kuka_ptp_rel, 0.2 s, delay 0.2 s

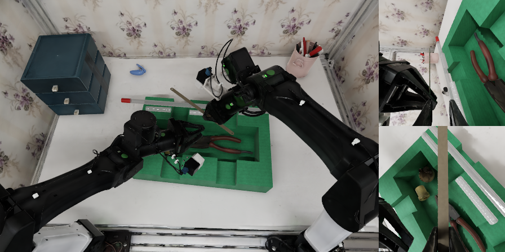R joints 28 107 95 -54 -25 -10, 346 -29 175, 13 55 -82, 72 -62 -30, 12. L joints -36 83 40 22 28 91, 291 -2 175, 40 -86 -32, -26 23 -94, 18. Camera 5 -5 748, 47 5 -88, 2 -100 -4

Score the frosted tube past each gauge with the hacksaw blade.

R: PTP_REL {A1 -1.67, A2 0.23, A3 0.17, A4 -3.25, A5 -3.02, A6 -8.19}
R: GRIP(5.1)
L: PTP_REL {A1 0.29, A2 0.28, A3 0.04, A4 0.19, A5 0.72, A6 -0.19}
